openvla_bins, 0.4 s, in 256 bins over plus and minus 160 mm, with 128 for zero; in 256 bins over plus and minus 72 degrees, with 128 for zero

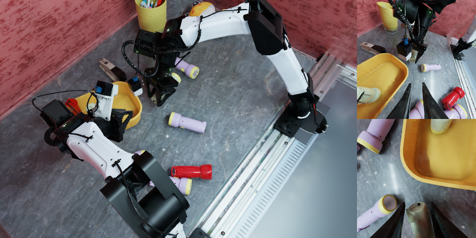R -75 -66 975, -27 76 59, -62 -61 50, 44. L -143 -14 813, 50 -37 78, 87 25 -43, 18. Camera 862, 0 -51 -86

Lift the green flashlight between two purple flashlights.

129 136 141 127 131 126 0 128 128 128 128 128 128 48
